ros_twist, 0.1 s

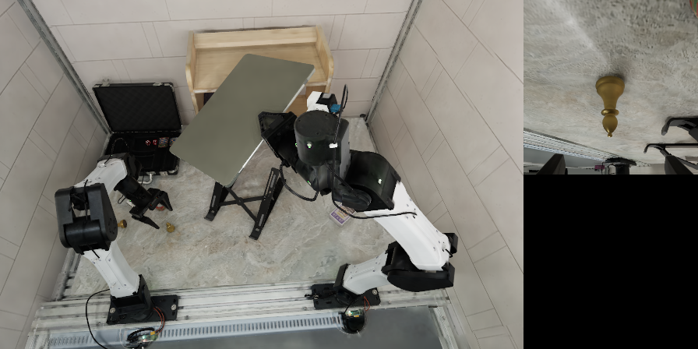R 235 -75 538, 88 44 -18, -2 42 91, 15. L 269 263 79, -25 -43 -87, 86 -51 1, 66. Camera -182 -38 956, 56 -4 -83, -7 -100 0

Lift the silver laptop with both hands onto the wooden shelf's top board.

right_twist: {linear: {x: 0.126, y: -0.025, z: -0.017}, angular: {x: 0.36, y: -0.02, z: -0.62}}
right_gripper: {position: 0.000}
left_twist: {linear: {x: 0.000, y: 0.000, z: 0.000}, angular: {x: 0.00, y: 0.00, z: 0.00}}
left_gripper: {position: 0.066}
